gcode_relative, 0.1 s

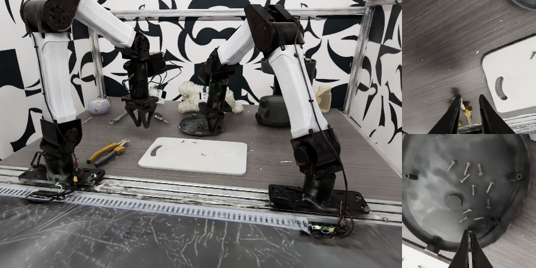R 375 -28 23, 19 13 -97, 51 -86 -2, 4. L 257 184 68, 1 -1 -100, -38 -92 0, 27. Camera -550 -138 393, 91 15 -39, 16 -99 0

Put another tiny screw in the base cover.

T1 G91 G1 X0.0 Y0.0 Z0.0 A0.0 B0.0 C0.0 S0.0
T2 G91 G1 X0.0 Y0.0 Z0.0 A0.0 B0.0 C0.0 S27.6
